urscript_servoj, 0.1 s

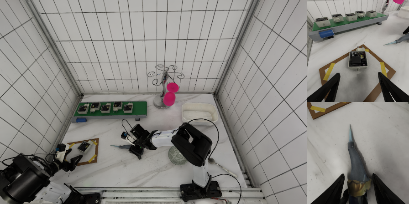R joints 48 107 56 -6 -10 -13, 263 39 28, 24 53 -82, 91 -42 -1, 62. L joints 53 86 26 -19 61 77, 240 374 52, 75 -48 -47, -52 -85 3, 86. Camera -135 -68 860, 67 -4 -74, -9 -100 -2
servoj([0.8465, 1.8656, 0.9766, -0.0980, -0.1703, -0.2255]) # right
rq_move(86) # right
servoj([0.9318, 1.5081, 0.4452, -0.3329, 1.0703, 1.3360]) # left
rq_move(20) # left

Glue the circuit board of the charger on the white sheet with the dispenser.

servoj([0.8447, 1.8763, 0.9773, -0.0949, -0.1569, -0.2137]) # right
rq_move(173) # right
servoj([0.9288, 1.4931, 0.4532, -0.3329, 1.0491, 1.3369]) # left
rq_move(18) # left
